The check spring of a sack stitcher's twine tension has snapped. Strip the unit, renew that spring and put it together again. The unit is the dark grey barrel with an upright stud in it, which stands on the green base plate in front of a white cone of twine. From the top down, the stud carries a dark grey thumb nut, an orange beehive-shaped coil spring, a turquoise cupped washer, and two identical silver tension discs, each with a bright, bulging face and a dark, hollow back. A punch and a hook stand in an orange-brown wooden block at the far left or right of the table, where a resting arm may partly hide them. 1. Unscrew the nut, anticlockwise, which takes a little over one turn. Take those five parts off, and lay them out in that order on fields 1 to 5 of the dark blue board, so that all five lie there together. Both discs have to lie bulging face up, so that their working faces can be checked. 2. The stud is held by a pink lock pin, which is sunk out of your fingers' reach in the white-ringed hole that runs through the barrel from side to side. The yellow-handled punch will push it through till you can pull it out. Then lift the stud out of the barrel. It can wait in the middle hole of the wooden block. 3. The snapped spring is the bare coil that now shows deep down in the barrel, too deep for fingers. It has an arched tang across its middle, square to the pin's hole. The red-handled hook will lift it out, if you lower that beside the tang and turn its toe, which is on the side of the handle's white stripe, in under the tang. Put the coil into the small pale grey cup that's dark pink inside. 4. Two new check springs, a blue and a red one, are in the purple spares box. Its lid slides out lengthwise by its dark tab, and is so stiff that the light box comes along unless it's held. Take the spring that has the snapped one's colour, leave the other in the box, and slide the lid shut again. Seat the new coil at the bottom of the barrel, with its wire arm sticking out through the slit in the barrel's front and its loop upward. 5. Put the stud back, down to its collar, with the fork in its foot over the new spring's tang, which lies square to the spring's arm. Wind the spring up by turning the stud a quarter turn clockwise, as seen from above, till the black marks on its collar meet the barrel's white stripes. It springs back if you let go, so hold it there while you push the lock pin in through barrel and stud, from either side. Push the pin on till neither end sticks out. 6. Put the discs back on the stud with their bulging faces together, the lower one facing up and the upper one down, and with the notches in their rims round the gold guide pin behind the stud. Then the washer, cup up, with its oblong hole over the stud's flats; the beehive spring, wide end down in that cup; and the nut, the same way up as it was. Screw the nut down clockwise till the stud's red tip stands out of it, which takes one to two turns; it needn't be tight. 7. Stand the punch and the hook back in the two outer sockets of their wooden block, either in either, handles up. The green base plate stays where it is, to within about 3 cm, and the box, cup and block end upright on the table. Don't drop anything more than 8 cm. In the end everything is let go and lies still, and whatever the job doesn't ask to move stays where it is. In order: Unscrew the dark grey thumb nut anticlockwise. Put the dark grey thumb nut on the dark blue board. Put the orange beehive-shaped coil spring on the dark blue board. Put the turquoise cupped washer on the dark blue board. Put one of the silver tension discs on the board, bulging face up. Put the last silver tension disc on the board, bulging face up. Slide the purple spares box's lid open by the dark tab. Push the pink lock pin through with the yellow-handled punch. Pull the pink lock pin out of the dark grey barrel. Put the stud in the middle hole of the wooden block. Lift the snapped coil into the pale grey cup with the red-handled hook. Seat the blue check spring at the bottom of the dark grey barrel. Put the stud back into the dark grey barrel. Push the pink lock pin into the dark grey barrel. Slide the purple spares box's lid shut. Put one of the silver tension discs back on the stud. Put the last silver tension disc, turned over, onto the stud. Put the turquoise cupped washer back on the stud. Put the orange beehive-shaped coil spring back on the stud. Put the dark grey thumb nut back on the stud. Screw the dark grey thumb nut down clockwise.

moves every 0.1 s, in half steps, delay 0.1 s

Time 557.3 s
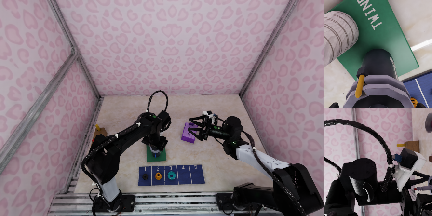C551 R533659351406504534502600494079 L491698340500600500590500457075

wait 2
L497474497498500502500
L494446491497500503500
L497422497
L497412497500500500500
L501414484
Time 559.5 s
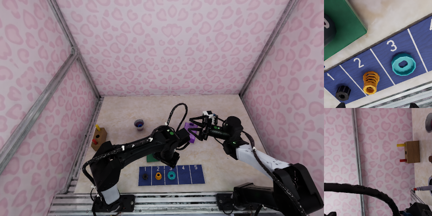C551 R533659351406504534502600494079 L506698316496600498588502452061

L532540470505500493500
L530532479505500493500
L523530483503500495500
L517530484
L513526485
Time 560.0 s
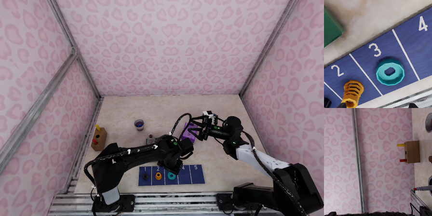C551 R533659351406504534502600494079 L510705312499600499588500452061

L511522485
L509520486
L507518486
L507518486
L505516487
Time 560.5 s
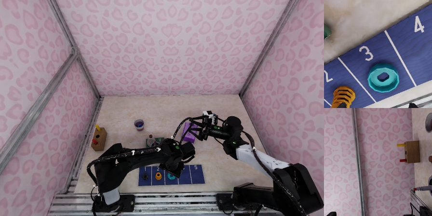C551 R533659351406504534502600494079 L512708310500600500588500452061

L502512489
L500508490
L498506492
L498506492
L498504492
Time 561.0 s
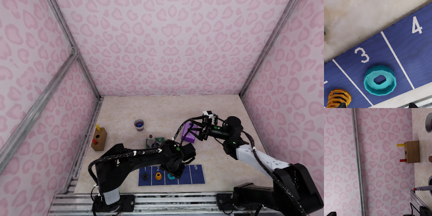C551 R533659351406504534502600494079 L513709310500600500588500452061

L496504491
L496504493
L497504495
hold
hold
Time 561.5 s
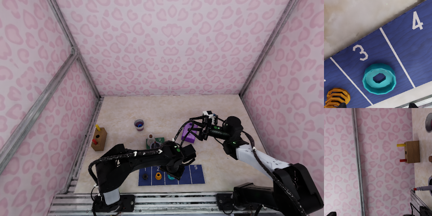C551 R533659351406504534502600494079 L512710308500600499588500452061

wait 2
L500512502500486500500
L502526500500470500500
L502524500500472500500
L504528501500478498500
L507524505502486498500
L507524505502490498500
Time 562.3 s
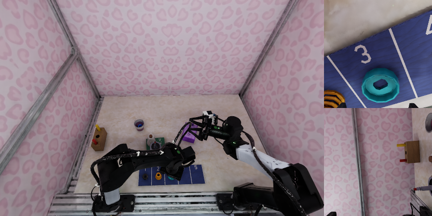C551 R533659351406504534502600494079 L512714308499600499593501463061

L507522503502494498500
L505516503
L505516503
L505516503
L503518503
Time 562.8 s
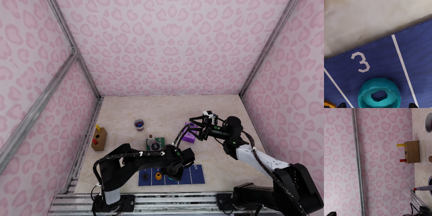C551 R533659351406504534502600494079 L512718308500600499594500466061

L502514502
L503508503
L503504503
hold
hold
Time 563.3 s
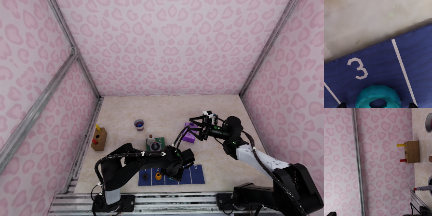C551 R533659351406504534502600494079 L513720308500600500594500466061

hold
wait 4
L500500500500498500495
L500500500500498500495
L500500500500498500490
L500500500500500500490
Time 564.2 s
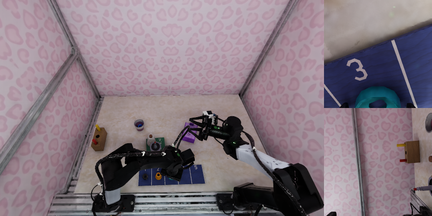C551 R533659351406504534502600494079 L513720308500600500594500466055

L500500500500500500490
L500500500500500500490
L500500500500500500490
L500500500500500500490
L500500500500500500495
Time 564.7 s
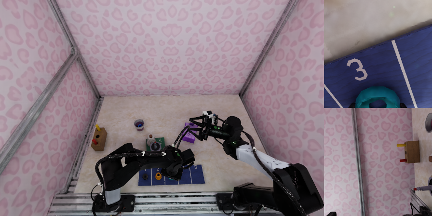C551 R533659351406504534502600494079 L513720308500600500594500466041

L500500500500500500495
L498490500500500502495
L496478499500500502505
L495456503
L494434510500498500500
L487410525
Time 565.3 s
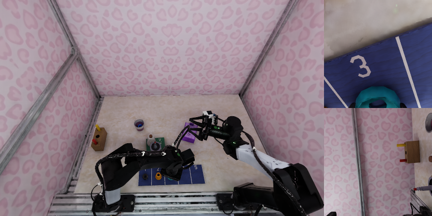C551 R533659351406504534502600494079 L512719308498600499594501466041

L477396536
L460380550
L448372554
L442366554502506500500
L435366551500508500500
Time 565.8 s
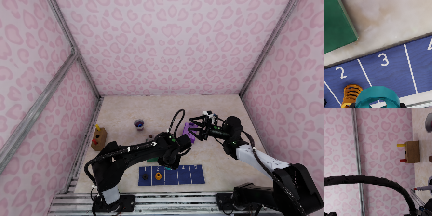C551 R533659351406504534502600494079 L507699319501600501596499471041

L433366547500508502500
L430368546498508502500
L433396539499508504500
L439426530497510505500
L447456520495510507500
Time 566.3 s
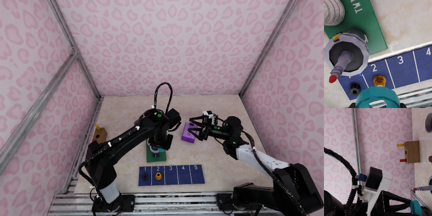C551 R533659351406504534502600494079 L497678332503600503596498472041

L459468517495510505500
L474476512497508503500
L480488511498508502500
L484494510498506500500
L486498511
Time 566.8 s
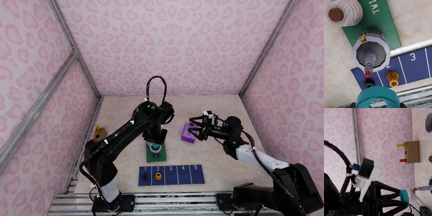C551 R533659351406504534502600494079 L492676335500600501595500470041

L486502513
L490502510
L493504508
L497506505
L499508504
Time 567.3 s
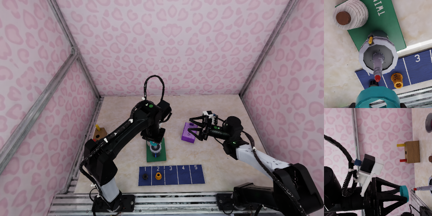C551 R533659351406504534502600494079 L490676337500600500595500469041

L500508502500504500500
L501504504
hold
hold
hold
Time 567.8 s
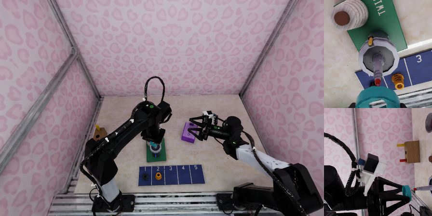C551 R533659351406504534502600494079 L490678337499600499595501469041

hold
L502500508
L504504511
L505506515
L506508517
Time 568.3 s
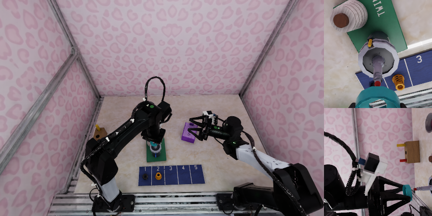C551 R533659351406504534502600494079 L490679338499600499595501468041

L505508513
L504506511
L501508506
L498512502
L498508500
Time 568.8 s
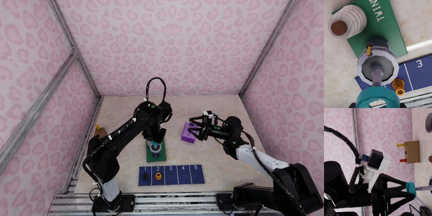C551 R533659351406504534502600494079 L491681339499600499595501467041

hold
L500496502
L498496502
L498496500
hold
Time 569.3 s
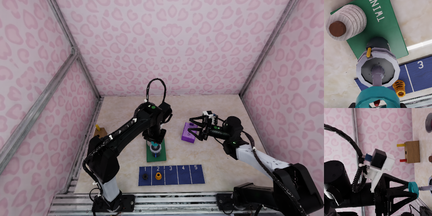C551 R533659351406504534502600494079 L491682339499600499595501467041

hold
L500496500
L500496500
L500496500
L500496500
L500496500
L500496500
L500504500
L500512502
L502524502
L503532505
L505538505
L506536507
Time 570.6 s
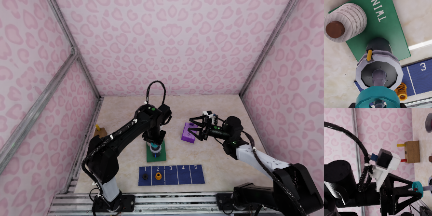C551 R533659351406504534502600494079 L490686339499600499595501468041

L506528507
L506524507
L505520505
L503520505
L503514503
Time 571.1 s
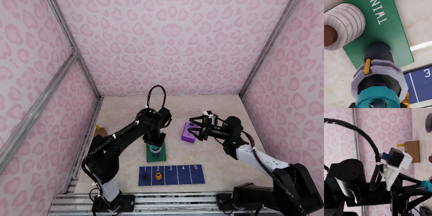C551 R533659351406504534502600494079 L491692339499600499595501468041

L503514503
L500516500
L500516500
L500510500
L500504500
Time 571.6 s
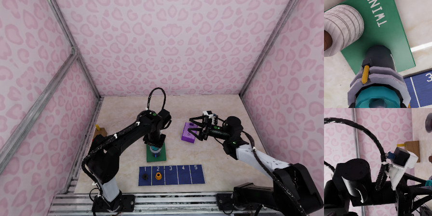C551 R533659351406504534502600494079 L491695339499600500595500468041

hold
hold
L500500498500500500515
L500500498500500500515
L500502500498500500510
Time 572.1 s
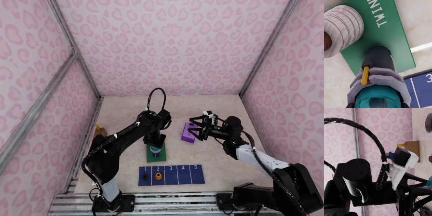C551 R533659351406504534502600494079 L491695339500600500595500468050

hold
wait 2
L497476495
L494450491497500503500
L497428495
L502416500500500500500
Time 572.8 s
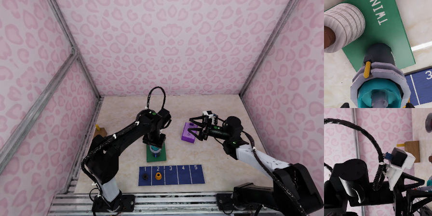C551 R533659351406504534502600494079 L491689340500600500595500468055

L501424477498506500500
L500436453495510503500
L500474426493516506500
L506500413495520503500
L505518417497518503500
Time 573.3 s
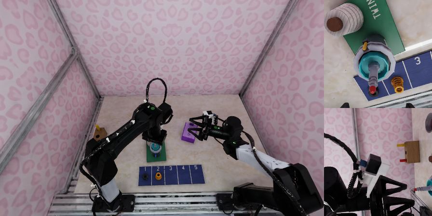C551 R533659351406504534502600494079 L492680335500600501593500463055

L506540431498514500495
L511556446500512498495
L515566448502512498495
L518544468503508495500
L522542471505506493493
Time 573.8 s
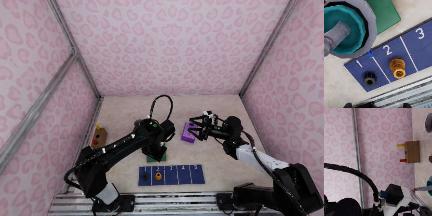C551 R533659351406504534502600494079 L491689320496600497588502452049

L522544471506506490494
L518552461505508493500
L519544463503508495500
L521534475503504493500
L519528482503502493500
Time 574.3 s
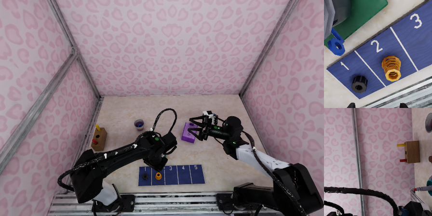C551 R533659351406504534502600494079 L492699312498600498584501445043

L515524483503502495500
L513518485
L513516485
L510514488501500496500
L507514486
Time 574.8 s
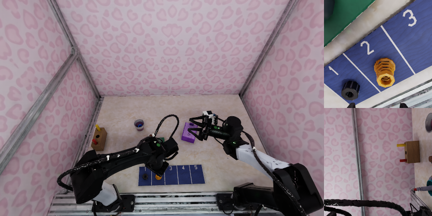C551 R533659351406504534502600494079 L493703309499600499583501444043

L507514486
L509512486502500498500
L508508490
L507504494
L503502495
